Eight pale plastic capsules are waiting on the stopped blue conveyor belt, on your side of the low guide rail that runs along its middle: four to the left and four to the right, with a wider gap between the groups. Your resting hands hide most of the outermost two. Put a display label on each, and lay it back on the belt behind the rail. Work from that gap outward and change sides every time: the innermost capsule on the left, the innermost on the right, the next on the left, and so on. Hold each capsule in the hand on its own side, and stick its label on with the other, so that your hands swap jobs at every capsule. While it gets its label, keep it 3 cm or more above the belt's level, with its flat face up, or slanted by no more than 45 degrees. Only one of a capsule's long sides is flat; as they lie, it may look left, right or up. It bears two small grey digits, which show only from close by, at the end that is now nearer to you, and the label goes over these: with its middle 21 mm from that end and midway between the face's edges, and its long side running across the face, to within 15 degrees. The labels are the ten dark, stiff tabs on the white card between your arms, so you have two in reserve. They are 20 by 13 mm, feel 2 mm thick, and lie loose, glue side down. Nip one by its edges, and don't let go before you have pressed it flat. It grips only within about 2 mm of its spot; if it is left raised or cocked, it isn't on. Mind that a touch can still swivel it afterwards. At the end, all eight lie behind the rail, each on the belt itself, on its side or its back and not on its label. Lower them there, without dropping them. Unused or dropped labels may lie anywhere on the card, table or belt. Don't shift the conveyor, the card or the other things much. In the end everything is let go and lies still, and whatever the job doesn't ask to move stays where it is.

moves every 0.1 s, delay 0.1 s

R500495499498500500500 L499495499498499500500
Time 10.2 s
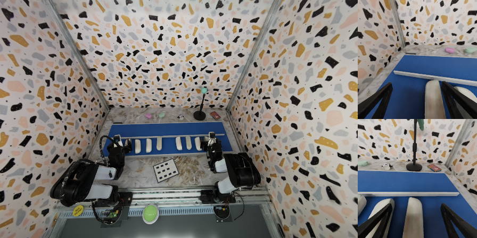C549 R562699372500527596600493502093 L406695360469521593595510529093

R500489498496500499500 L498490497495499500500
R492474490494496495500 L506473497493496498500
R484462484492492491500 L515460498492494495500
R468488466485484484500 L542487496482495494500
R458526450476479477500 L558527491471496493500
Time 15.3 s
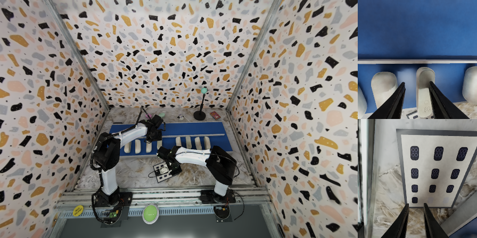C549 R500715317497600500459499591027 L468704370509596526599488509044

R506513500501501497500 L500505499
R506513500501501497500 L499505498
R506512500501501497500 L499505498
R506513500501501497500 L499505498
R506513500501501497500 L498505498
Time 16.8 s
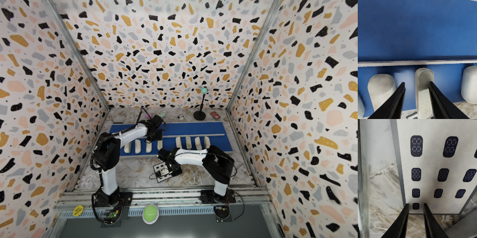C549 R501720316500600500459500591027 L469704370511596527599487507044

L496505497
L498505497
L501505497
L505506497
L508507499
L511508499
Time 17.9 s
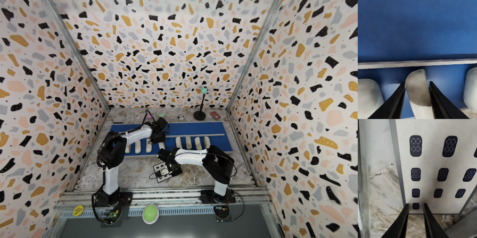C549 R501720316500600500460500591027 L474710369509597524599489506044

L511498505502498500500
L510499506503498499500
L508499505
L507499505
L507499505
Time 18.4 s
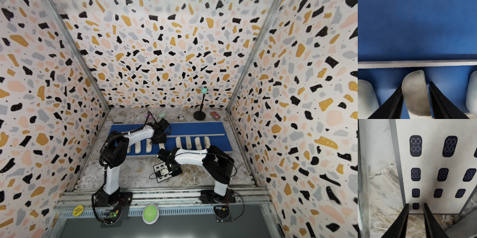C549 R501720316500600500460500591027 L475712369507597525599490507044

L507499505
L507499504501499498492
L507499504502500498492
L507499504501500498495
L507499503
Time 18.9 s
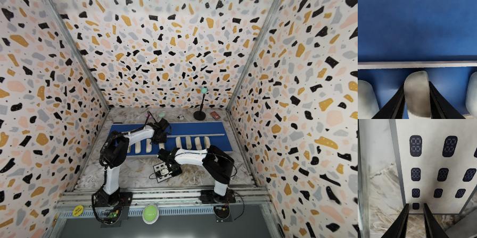C549 R501720316500600500460500591027 L476712370507596526599490508038

L505499502
L504499501
L504499501500500499482
L504499501500500499482
L503499501500500499483
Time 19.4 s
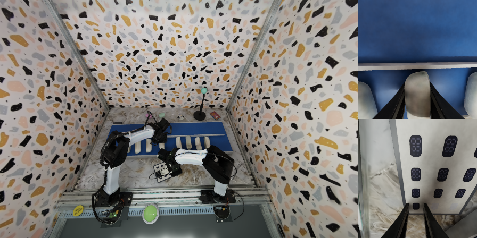C549 R501720316500600500460500591027 L476712370508596526599490508036

L502499500500500499483
L502499500500501499483
L500491499499500500490
L499482497
L498461496498500501490
L495440494
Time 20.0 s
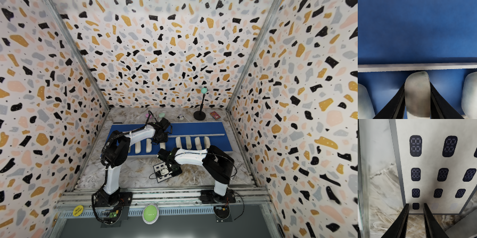C549 R501720316500600500460500591027 L478711371508596525599489508036

L496436497500500500490
L494445496501500500490
L490465491
L489476489
L490480491
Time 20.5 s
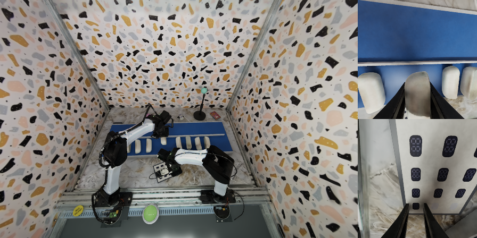C549 R501720316500600500460500591027 L480697373510596526599488508036

L491480493
L493479495
L493479496
L494479497
L496480499503500499490
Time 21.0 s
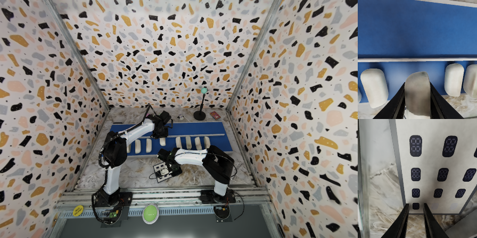C549 R501720316500600500460500591027 L478696371508597523599490508036

L497485501
L498494502
L498503501
L499506500
L499505501
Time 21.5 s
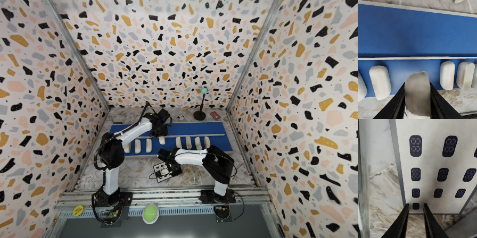C549 R501720316500600500460500591027 L478690370510596526599488507036

L499505501
L499505501
L499505501
L499505500
L500505500
L500505500
L500505500
L500505500
L500505500
L500505500
L500504500
L500504500
L500503500
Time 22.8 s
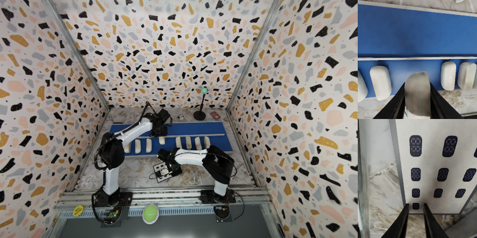C549 R501720316500600500460500591027 L478691370509596526599489507036

hold
hold
hold
hold
R501501499499500500481 L501498502503498498490
R501501499499500500481 L502496504505497495490
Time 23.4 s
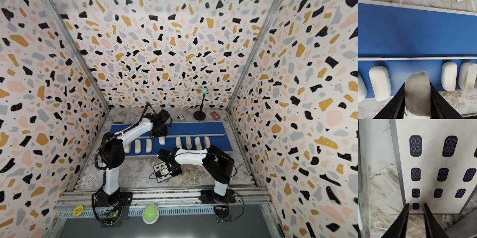C549 R501720316500600500460500591022 L478692370509596526599489507036

R500501501500500500491 L503491508512494490490
L505479512519490484490
R500492501 L506464516527488478490
R500483501 L509451523532486474490
R499476501 L510446527535485472490
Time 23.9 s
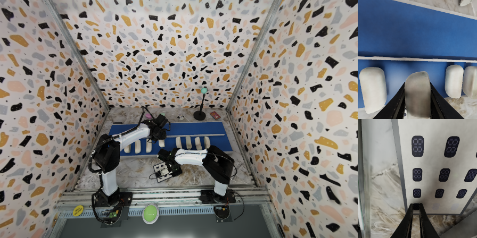C549 R501720316500600500460500591011 L476697369514592536597481513036

R499469501 L511446528535484472490
R501460506500505502500 L508448525534484472490
R505453510499510503500 L508446522534484472490
R521443524496526503500 L508446517532486471490
R534437535492541503500 L509445514532487471490
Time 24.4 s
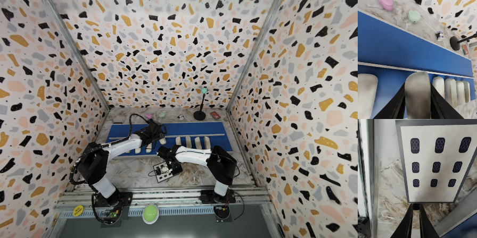C549 R503712318501600499465501594011 L475691373523572566587455519036

R537433545490554505500 L509445511530488469490
R533432546489561508500 L510445509529489468490
R517444533487564508500 L511445509528490466490
R505458522484565508500 L511444509528490465490
R494473513481565507500 L512446507527490464490
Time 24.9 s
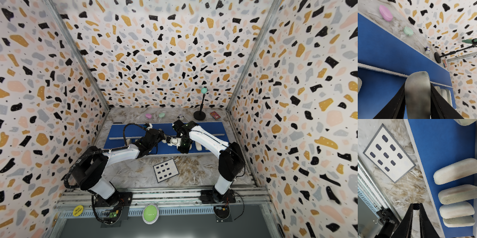C549 R514690340490599496536507593011 L476688374527547584571431516036

R489481511479565507500 L513451505526491465490
R487480516481565508500 L514467502522493469490
R486477521484564509500 L513482500518494474490
R484476524485563509500 L512489499513496480490
R483477525486562509500 L512490499511497483490
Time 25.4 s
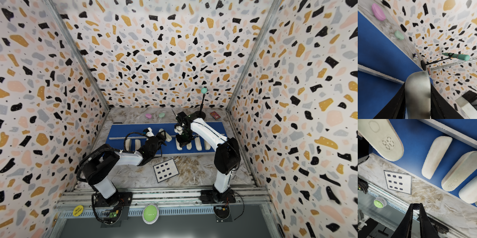C549 R511686347478597489589525538011 L480688373528524593551414507036

R484477527487560509500 L510486500509498486490
R485478528488558509500 L509486500508499489490
R486478528490552509500 L506483501507500491490
R486480528493547509500 L505481501506500491490
R481483525495536508500 L504480501506500492490
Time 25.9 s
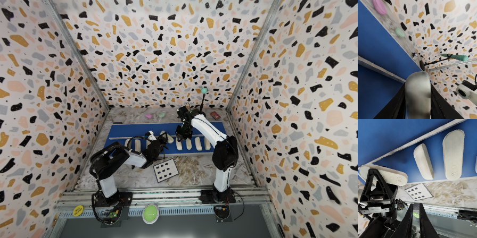C549 R506681356467594495589529464011 L483691373528519594546411505036

R476486524497526507500 L504481501506500493490
R475488520500516506500 L504482501505501493490
R479489515501509505500 L505482500505501493490
R485488508502504505500 L504484500504501494490
R490486507503502505500 L504487500504501495490
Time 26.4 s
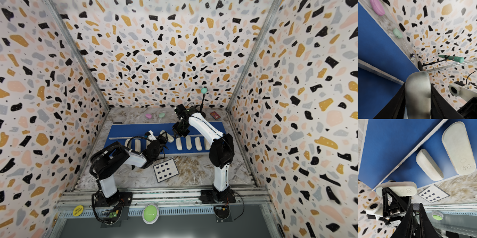C549 R501682361465594498578528443011 L483689373528516595543410503036

R493486507503501504500 L503491500503501497490
R493486506504500504500 L502493500
R494487506504500504500 L501497500
R494487506504500504500
R494488505503499504500
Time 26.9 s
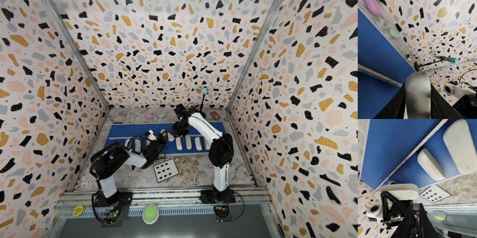C549 R500681362464593499576529442011 L484687373528512595540408500036

R495490504503499503500
R497495502
R500499500
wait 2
R499500500500497499500
R499501501500495497500
R497505502500495497500
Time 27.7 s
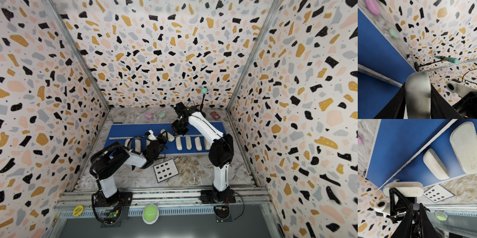C549 R499678363461592502576533443011 L484687373528512595540408500036

R496511501499496497500
R497518498498497496500
R497519499499498497500
R498517500499498497500
R500516500499499497500
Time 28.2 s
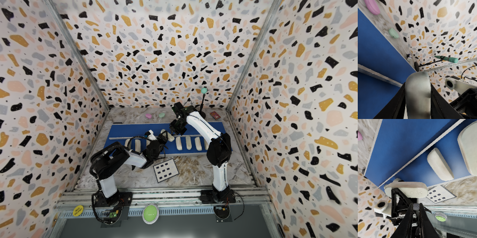C549 R496679364462592501578533446011 L484687373529513595540408500036

R501514500499499497500
R502513500499499497500
R503513499499499497500
R503513499498500497500
R503514498498500497500
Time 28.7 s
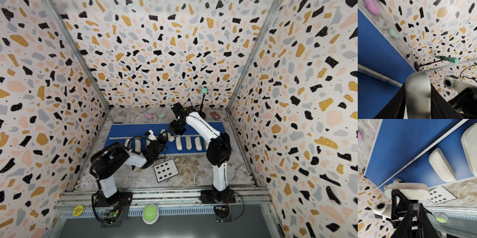C549 R495680364461592501578534447011 L484687373529513595540408500036

R503513498498499497500
R502512499499500497500
R502509500
R502509499
R502509499
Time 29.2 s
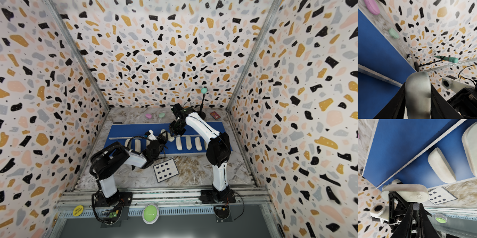C549 R495682364462592501578533447011 L484687373529512595540408500036

R502509499
R501508500
R500509500
R499511500
R498513500
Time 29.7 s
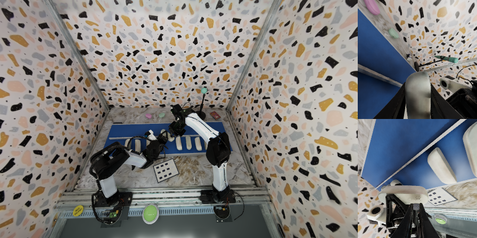C549 R495684364462593500578532447011 L484686373529513595540408500036

R498513501
R497512502
R496512501
R496510501 L501497500
R495508501 L501497500
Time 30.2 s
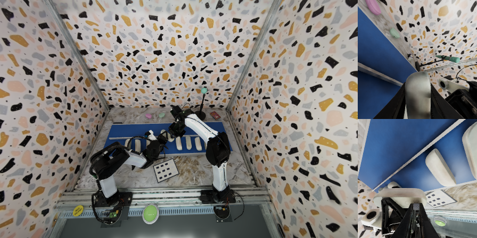C549 R495687363464593500579531447011 L484687373529514595541409501036

R497506501 L500497501
R496505501 L500497501
R496505501 L500497500
R496505501 L501497500
R497505501 L501497500
R498503500
R498502500 L501498500
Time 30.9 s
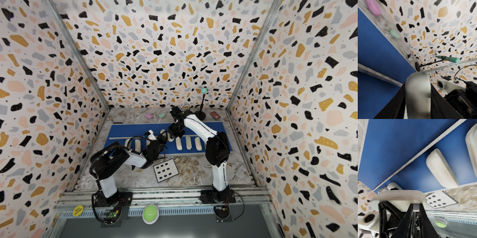C549 R495688364464593501579531447011 L483687373528514595541409501036

R499502500 L502498500
L502497500
L502497500
L502497500
R499501500499499500511 L502497500
R499501500499499500511 L502497500
R499501500499499500508 L502497500
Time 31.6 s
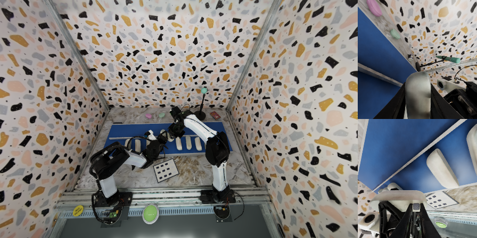C549 R494688364464593501579531447017 L483687374528514595542409501036

L503497499
L503497499
L503497499
R503491499500500500513 L503497499
R507482499500500500513 L503497499
R509473500500500500506 L503497499
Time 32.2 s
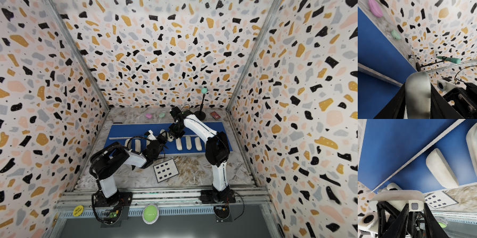C549 R495688364464593500579530446030 L483687374527514595541409501036

R512466500 L503498499
R511472499 L501503499
R510481498 L499510500497500504490
R511488497 L494512503496497505490
R511489498 L493513503496496506490
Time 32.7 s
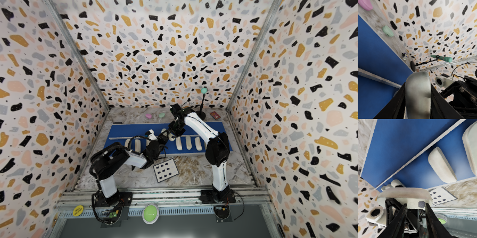C549 R494682363464593500579531447034 L486683373532508594536407496036

R510489499 L493512503496496506490
R510489499 L493511503496497505490
R509490500 L494507503498497504490
R506492499 L496503502499498502490
R503494498 L497500501
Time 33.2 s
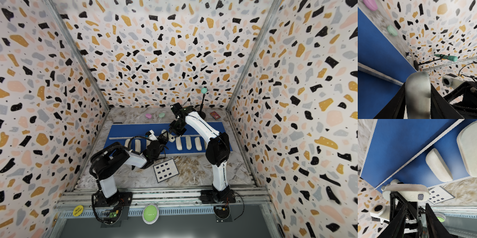C549 R496681364464593500579530446034 L485687373531513594539408500036

R501496499 L498499501
R500497499 L498499501
R500497500 L499498501
R500497500
R500497500
R500497500
R500497500
R500497500
R500498500
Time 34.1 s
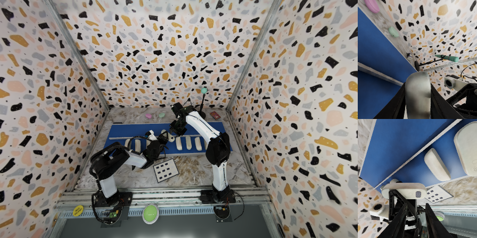C549 R497680363465593499579530447034 L484687373530513595540409500036

hold
hold
hold
R500502500
R500502500
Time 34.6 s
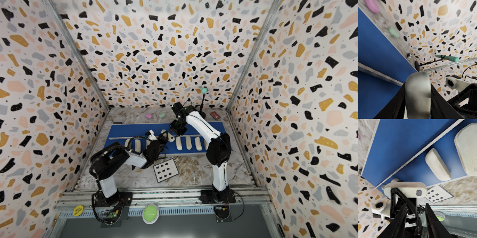C549 R497679363464593500579531447034 L484687373529513595540409500036

R500502500
R500502500
R508499500500499499500
R516496501
R524500505507489493500 L500506502496504506490
R531504509514481487500 L499513504491507512490
R526514511521470479500 L493529507480516527490
R520522514525464474500 L489546506470524540490
R513525516526462473525 L482558500460531550490
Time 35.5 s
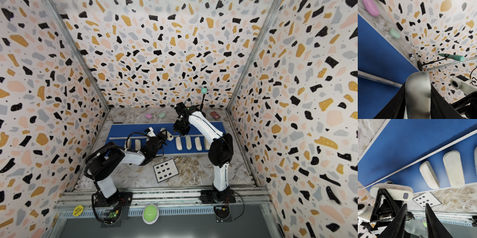C549 R505681366474596506590527465034 L482686377532523592550414504036

R507524515525462474525 L478568490453536556490
R505518510520469479513 L466573480446539558490
R505514507516476484500 L453576475440539560490
R505508504511484489500 L456568498445532552490
R503505501507490492500 L462555519451527544490
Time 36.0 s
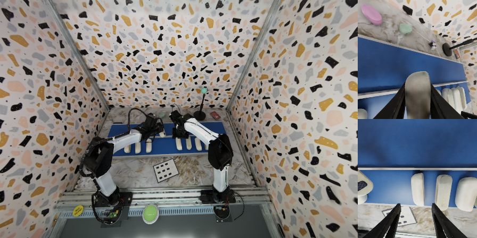C549 R508692366494598520600505508058 L473692389529572563589456508036

R501500503505494496500 L477547529463520531490
R501498503503497497500 L489545526474513519490
R501498503503498498500 L493555495476509513490
R501498502 L496558481477506510490
R501498502 L497553474479504507490
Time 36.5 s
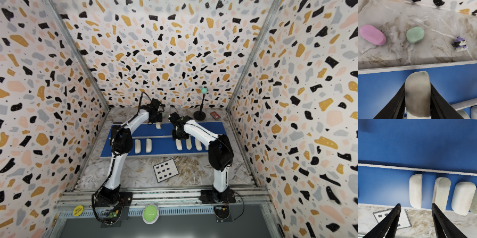C549 R508694366496597523599500515058 L467699410515590541599483501036

R501498501 L499543477483503505490
R500498501 L500533480486502504490
L501528481488501503490
L500527481489501503490
L500528481488501503490
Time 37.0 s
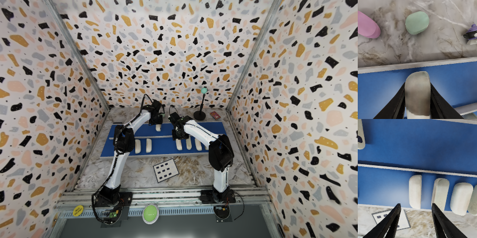C549 R509693366497597525599499516058 L467705409513593535599486500036

L499528481488501503490
L500528481488501503490
L499526482489501503490
L499518486492500502490
L500508491496500501490
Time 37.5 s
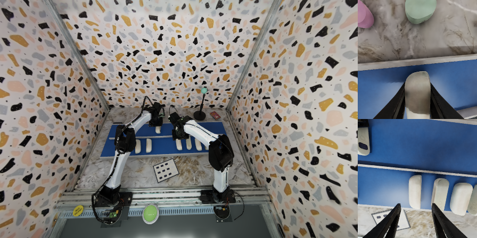C549 R509693366497597525599499516058 L466710406511596527599488500036

L501502495
L501501497
L501501497
L500501498
L500501498
L500501498
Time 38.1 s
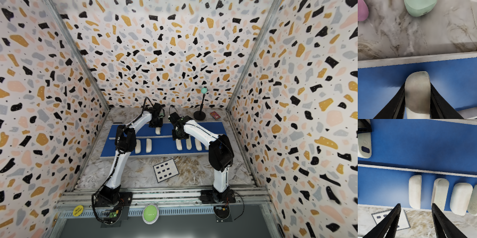C549 R509693366497597525599499516058 L466711405511596525599488500036

L500501498
L500501498
hold
R497511503500501496500 L500499498499500500517
R493521506501501491500 L500498498499500500517
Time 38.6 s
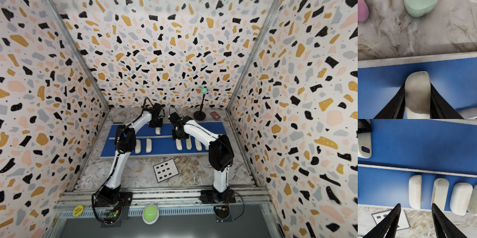C549 R509693366498597525599498516058 L466711404511596526599488500037

R492534510501502489500 L500498498499500501514
R493544514501503488500 L495499499
R499542516501504492500 L494488498501499501500
R502534516502503495500 L494478497503499501500
R503527513502503498500 L493466496506498501500
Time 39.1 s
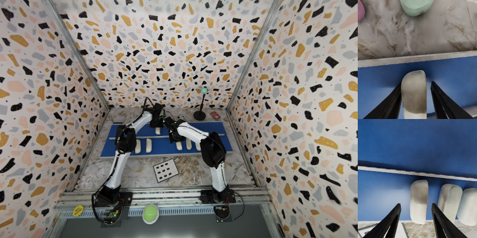C549 R505704368507596526598488517058 L468711404512596525599488500051

R505527510500503498500 L493453497509498501500
R507526507498503497500 L494442501513498500500
R507524506498502497500 L494437505515498500500
R507520503498502497500 L492444499514502501500
R507517502498502497500 L490455493512506502500
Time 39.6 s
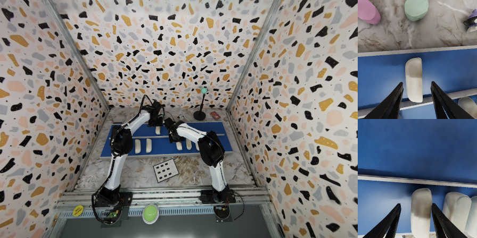C549 R504708371506596529598489516058 L467700400512595530599488499052

R507516501498502497490 L484473468506518506500
R508515501497502497490 L480483452503529509500
R508516500497502496482 L477488439500537511500
R507515500497502497487 L479487437500542511500
R506514499497502497476 L481489437499541510475
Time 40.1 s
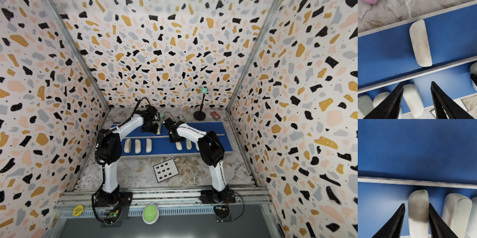C549 R505709372507595529598488516039 L459697378509597522597497475052

R503510499498501498483 L480493433497538510475
R504499497497501498484 L494498432495535510487
R505491495496501498484 L507501431494532509500
R505469495496501497484 L525503436495532508500
R505447495497501498490 L533505440496531507500
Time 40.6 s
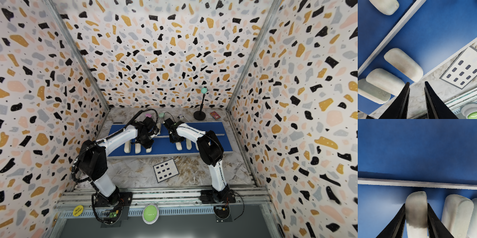C549 R506709371510596526598485516036 L458698345505600508573502431027

R502440499500500500490 L539508450500529505500
R499443501502500502490 L542511457502528502500
R503462497 L527518471502520502500
R504473495 L514523484502514501500
R503481496 L501525494501507502500
